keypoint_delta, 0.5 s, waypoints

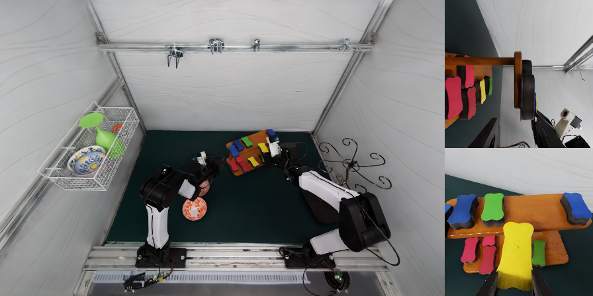R 217 688 569, -31 47 83, 93 0 36, 30. L 0 734 564, 70 1 71, 2 -100 -1, 40. Camera 875, 0 75 66, 100 0 0

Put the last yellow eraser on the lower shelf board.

R540592450477486491461483499 L500500500501495500500504500
